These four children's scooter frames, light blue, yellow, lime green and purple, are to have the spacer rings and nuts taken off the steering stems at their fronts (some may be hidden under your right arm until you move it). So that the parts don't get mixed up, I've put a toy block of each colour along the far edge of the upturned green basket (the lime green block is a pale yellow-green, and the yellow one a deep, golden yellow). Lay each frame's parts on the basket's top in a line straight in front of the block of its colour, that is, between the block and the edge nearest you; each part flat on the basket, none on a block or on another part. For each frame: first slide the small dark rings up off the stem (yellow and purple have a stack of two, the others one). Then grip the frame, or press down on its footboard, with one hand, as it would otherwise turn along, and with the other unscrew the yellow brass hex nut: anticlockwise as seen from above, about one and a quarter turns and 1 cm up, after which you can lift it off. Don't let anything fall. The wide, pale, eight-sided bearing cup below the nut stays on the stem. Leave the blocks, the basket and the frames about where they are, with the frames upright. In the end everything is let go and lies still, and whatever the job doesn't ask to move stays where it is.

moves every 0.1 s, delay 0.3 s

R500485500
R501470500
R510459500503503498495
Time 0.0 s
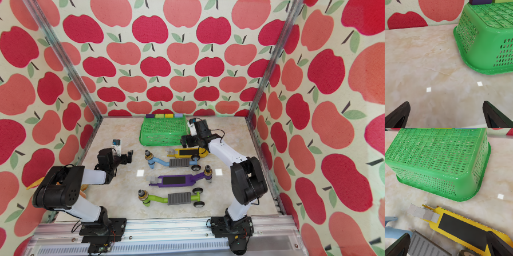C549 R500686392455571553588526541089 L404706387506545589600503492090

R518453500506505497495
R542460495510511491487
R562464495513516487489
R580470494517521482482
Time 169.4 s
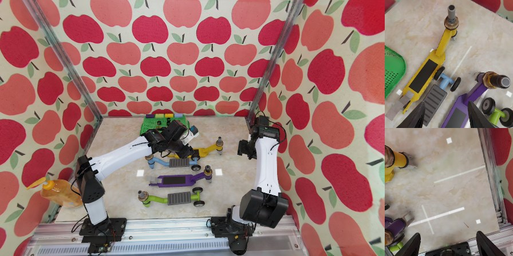C549 R573668355507597523596500472065 L505669362554577533556496417053

L528520482501504496500
L522528489
L517524494
L514517496
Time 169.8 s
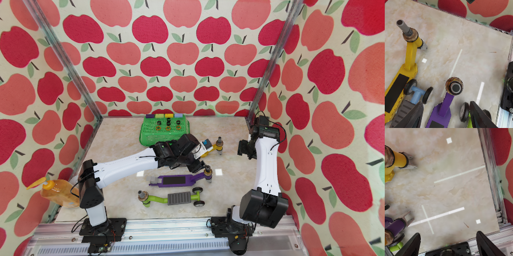C549 R573668355507597523596500472065 L519670347564572527542497409057

L512513499
L509515500
L508517500
L507517499
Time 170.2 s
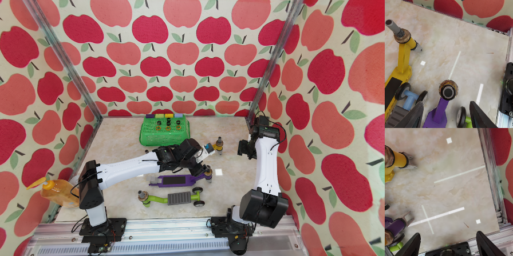C549 R573668355507597523596500472065 L522672345566571527541496409057

L506516499498500503500
L504511498
L502504499
L501497500
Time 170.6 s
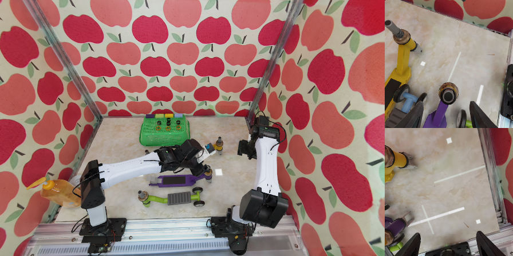C549 R573668355507597523596500472065 L523674346565571527542496409057

L500495500
L500495500
L500495500
L500495500
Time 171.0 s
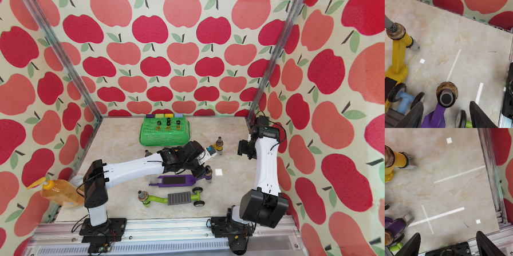C549 R573668355507597523596500472065 L524677345564572526542495409057

L500495500
L500497500
hold
hold
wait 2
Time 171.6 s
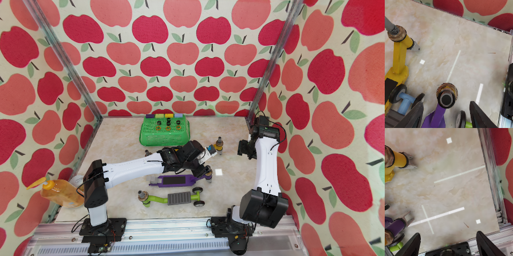C549 R573668355507597523596500472065 L524676346565572526542495409057

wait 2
L503506501
L506513503
L506517502
L507522502
L505523501
L503523501
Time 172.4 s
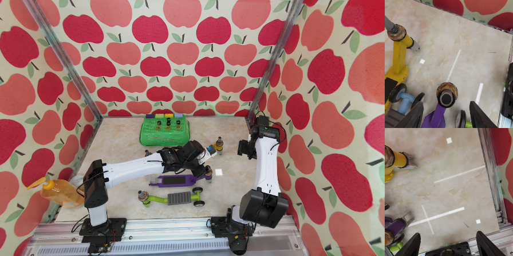C549 R573668355507597523596500472065 L524677346564572526542495409057

L502519500
L502516500
L502515500
L502515500
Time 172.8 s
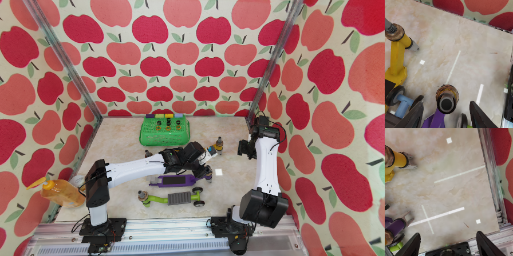C549 R573668355507597523596500472065 L525679346565571526542495409057

L501515500
L501516499
L500514499
L501509499
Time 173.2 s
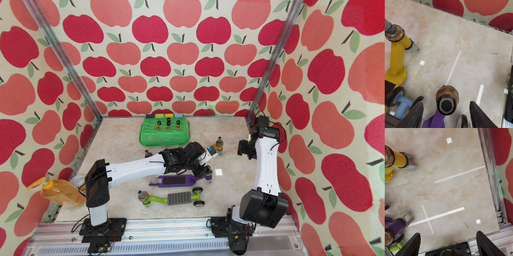C549 R573668355507597523596500472065 L526679346565571526542495409057

L501502500
L501498501
L500498501
hold
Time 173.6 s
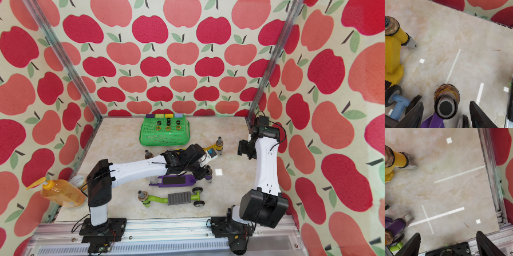C549 R573668355507597523596500472065 L526683346564572526541495409057

hold
L499499500501499500462
L499499500500500500462
L499499500500500500480
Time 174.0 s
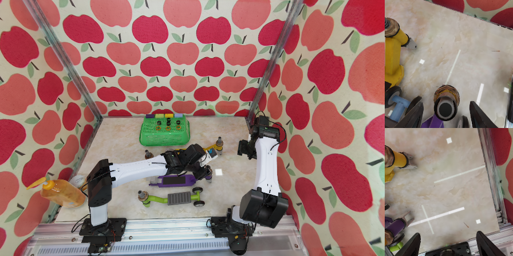C549 R573668355507597523596500472065 L526683346564572526541495409057

L499499500500500500492
L499499500500500500492
L499499500500500500492
hold
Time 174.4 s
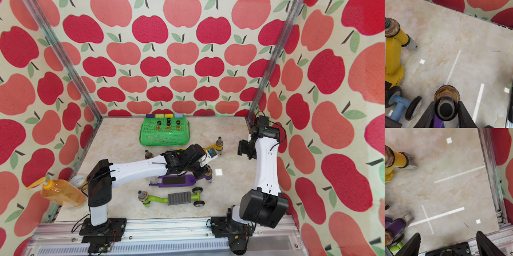C549 R573668355507597523596500472065 L526683346564572526542496409027

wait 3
L498491500
L497483499
L496474499
L496464500
L488455509501497499490
L478451518501495499490
L459462536500489500490
L443471555500484500490
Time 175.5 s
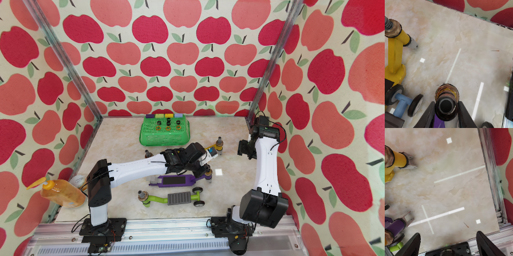C549 R573668355507597523596500472065 L526680346563573526542496409027

L435480565499482501490
L433488564499482502490
L435495560498483503490
L437497557498484503490
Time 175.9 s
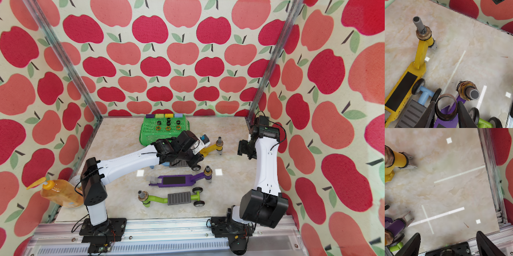C549 R573668355507597523596500472065 L514671359560573534553496415027

L438496556498484503490
L439495557499484502490
L443496559499485502490
L445503562499485502490
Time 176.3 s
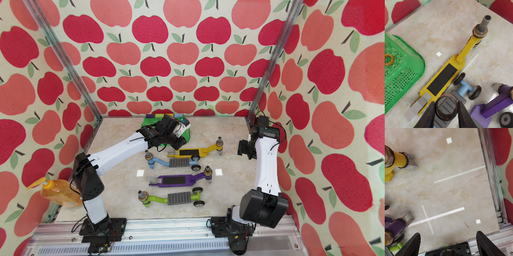C549 R573668355507597523596500472065 L492671381548575545571497430027

L445513562498485503490
L444520560497485503490
L444519560497485503490
L444517561498484503490
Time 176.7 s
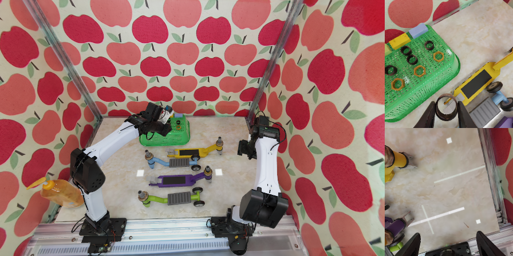C549 R573668355507597523596500472065 L471669401537575554584498446027

L445516560498484503490
L445518558498484503490
L452519548498486502490
L458519538497488502490
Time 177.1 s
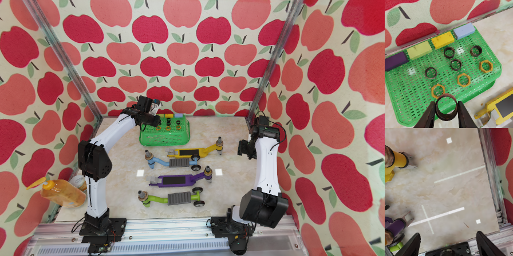C549 R573668355507597523596500472065 L453676421525577558593498462027

L472523522496491502490
L482525514497494501490
L490528505497497501490
L494529504
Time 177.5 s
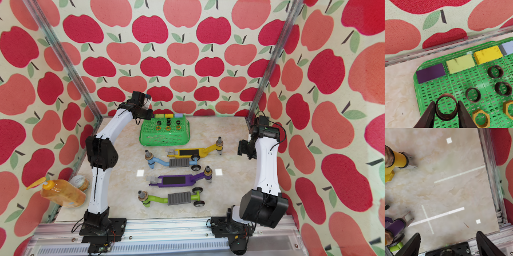C549 R573668355507597523596500472065 L438681437515578561597500475027

L495526504
L495517506
L495508507503498499490
L495503508504498499490
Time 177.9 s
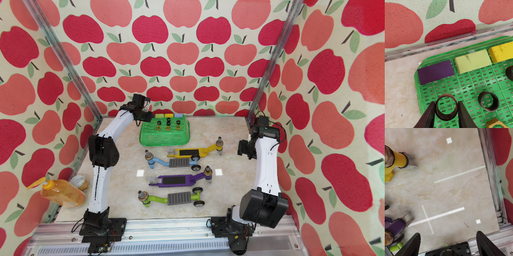C549 R573668355507597523596500472065 L435690438513581558597501477027

L495499507503498499490
L495495507503498499490
L495494505502498499490
L495494505502498499490
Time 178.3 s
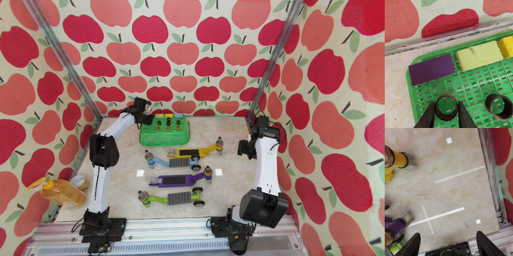C549 R573668355507597523596500472065 L435695438513581557597500477027

L495495505502498499490
L494494505502498499490
L495495504502498500490
L497495503
L500495502
L501496502
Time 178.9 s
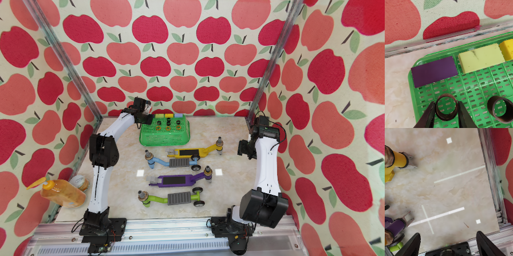C549 R573668355507597523596500472065 L435695439513580558598500478027

L501496501
L501496501
L501498501
L501498500
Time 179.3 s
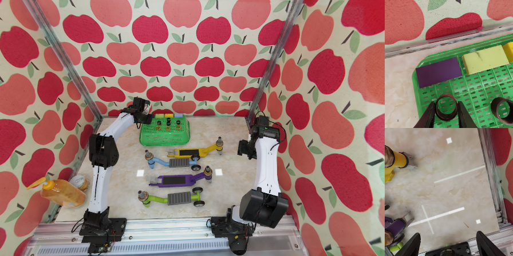C549 R573668355507597523596500472065 L434695439512580559598501479027

hold
hold
hold
L501502499
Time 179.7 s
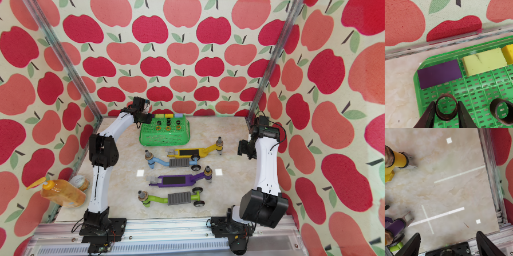C549 R573668355507597523596500472065 L434694439512579560598501479027

L502504499
L502504499
L501504499
L500504498499500500509
L500505498
L500505498
L501505498
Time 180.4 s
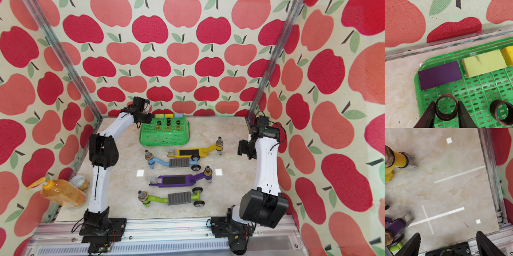C549 R573668355507597523596500472065 L434694440512579560598501480027

L501505498
L500505498499500500519
L499505498499500500519
L500504498499500500511
hold
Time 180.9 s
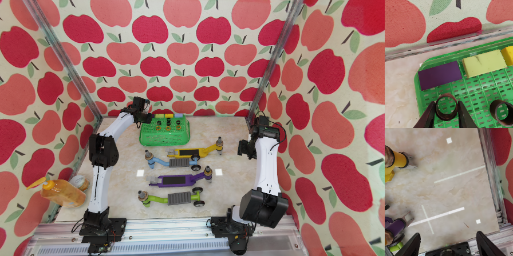C549 R573668355507597523596500472065 L434694440512579560598501480031

hold
hold
L500483499
L500467499
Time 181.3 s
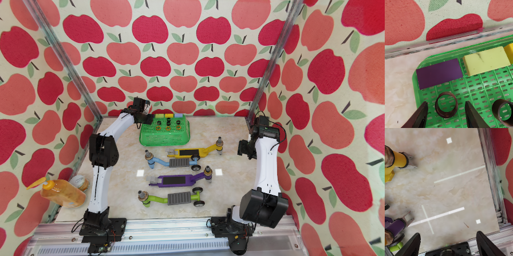C549 R573668355507597523596500472065 L434695439512580559598501480045

L506458493500502500500
L511460487499504500500
L523483468495508501500
L535489453494512501500
L549483441496516501500
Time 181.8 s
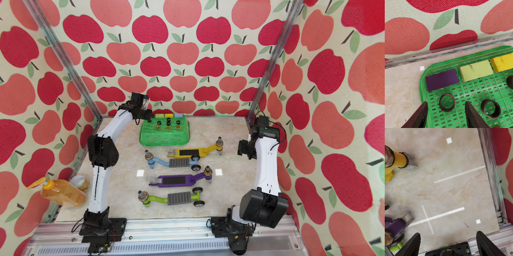C549 R573668355507597523596500472065 L434684441512576563598501480045

L557472438499519499500
L559468439502520498505
L558471440502520498505
L557476441501520499500
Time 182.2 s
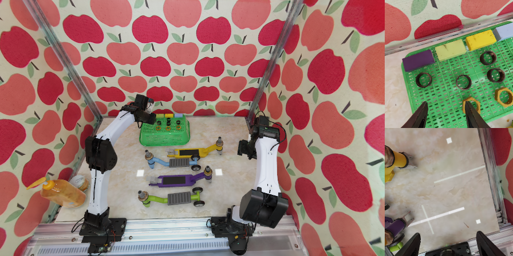C549 R573668355507597523596500472065 L445683427517581556595500470045

L557479441501520499500
L557483438499521500500
L555485436499521500500
L555487434498521500500
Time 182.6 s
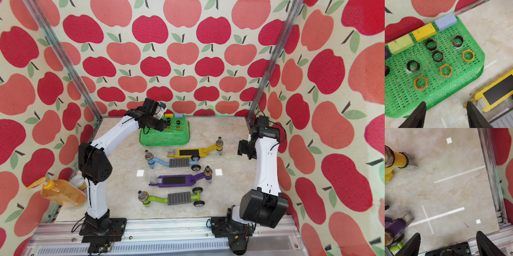C549 R573668355507597523596500472065 L465674408529580552588499452050

L553492432498520501500
L552495432497520501505
L552499432497520502505
L551500433497519502505
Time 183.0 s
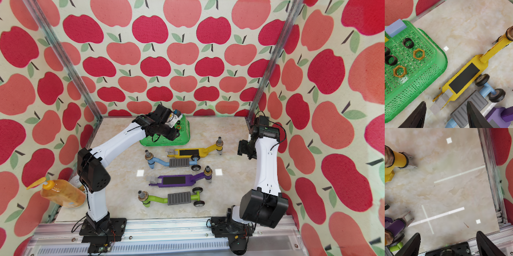C549 R573668355507597523596500472065 L485670389541579545575498434050

L551499434497519501500
L550498440498517500500
L550501445498516500500
L539515459497512502500
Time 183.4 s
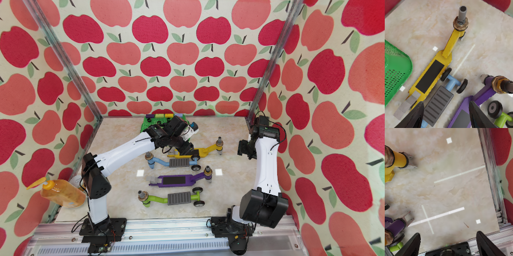C549 R573668355507597523596500472065 L504669368549580534559498419056

L529525470496508504500
L519530481496504504500
L516529488497502502500
L512522494
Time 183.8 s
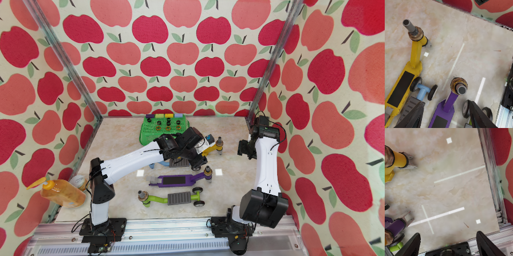C549 R573668355507597523596500472065 L520668350556579525544498410056

L509518497
L507513498
L505512499
L504513498
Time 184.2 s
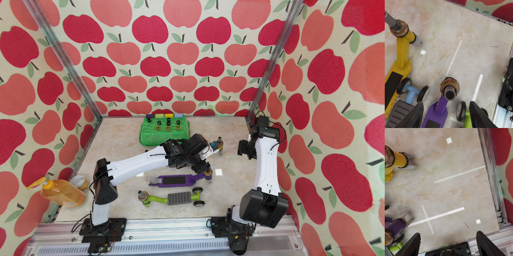C549 R573668355507597523596500472065 L523673347556580523542496409056

L503513498
L501510498
L500504499
hold
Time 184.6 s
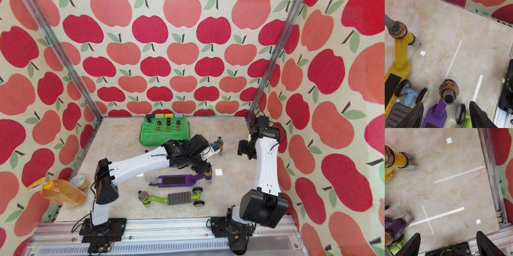C549 R573668355507597523596500472065 L525674347556580522542496409056

hold
hold
hold
hold
